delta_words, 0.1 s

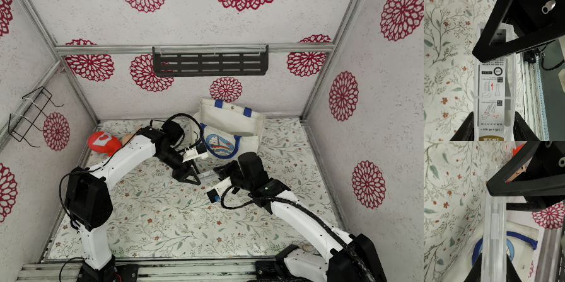R 17 692 419, -65 52 55, -34 -85 39, 19. L -60 707 403, 69 67 -28, 7 -44 -90, 40. Camera 892, -1 77 63, 100 1 0

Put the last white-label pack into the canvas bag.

R right 0 tipaway 0 close 7 L right 0 open 28
